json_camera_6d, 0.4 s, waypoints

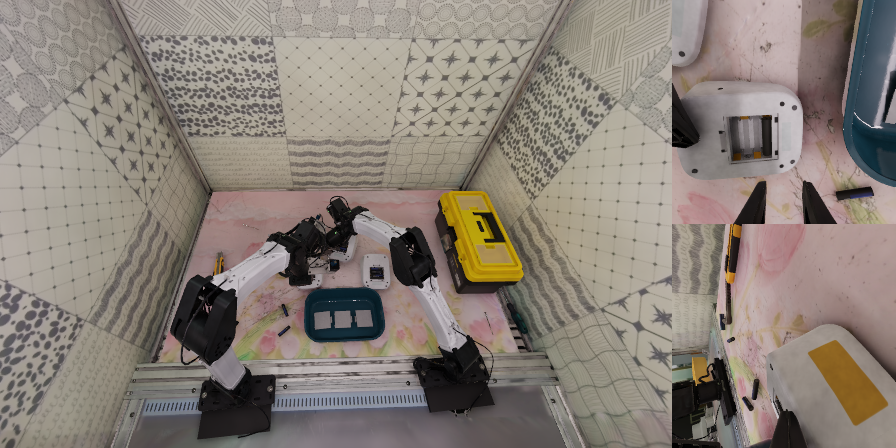R -87 111 967, -77 60 21, 39 18 90, 0. L -99 168 878, 9 45 89, 7 89 -46, 25. Camera 902, 2 -61 -80
{"right": {"position": [-0.087, 0.111, 0.967], "rotation": [-0.504, -0.780, 0.371, 0.387, 0.180, 0.904], "gripper": 0.000}, "left": {"position": [-0.099, 0.168, 0.878], "rotation": [0.994, -0.101, -0.046, 0.069, 0.886, -0.459], "gripper": 0.025}}

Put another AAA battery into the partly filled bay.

{"right": {"position": [-0.085, 0.116, 0.974], "rotation": [-0.497, -0.776, 0.388, 0.423, 0.173, 0.889], "gripper": 0.000}, "left": {"position": [-0.155, 0.269, 0.807], "rotation": [0.775, -0.623, 0.106, 0.594, 0.662, -0.457], "gripper": 0.026}}
